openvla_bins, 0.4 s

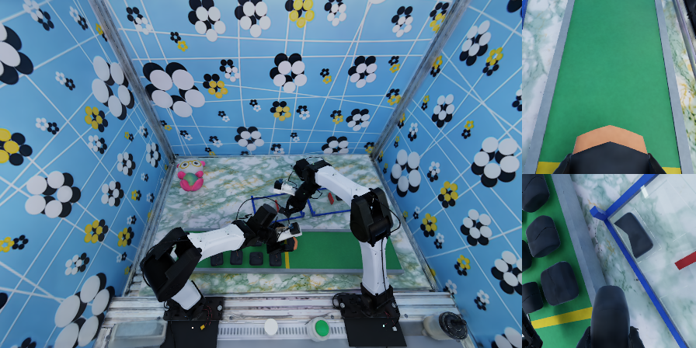R 113 156 892, -50 73 47, 34 -34 88, 24. L 107 264 813, 77 40 50, 3 75 -66, 52. Camera 893, -1 -63 -77

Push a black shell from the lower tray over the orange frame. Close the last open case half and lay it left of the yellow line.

110 133 115 86 137 167 31 87 121 136 131 115 85 105
